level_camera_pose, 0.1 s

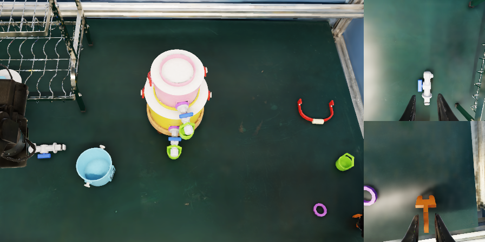R 481 826 131, 2 98 22, 99 2 -16, 22. L -346 750 283, -30 93 23, -8 -26 96, 28. Camera 866, 4 90 43, 100 -5 0
R620706283502598522599502484022 L414687321470593523492474596028

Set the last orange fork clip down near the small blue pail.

R620706283502598521599501485024
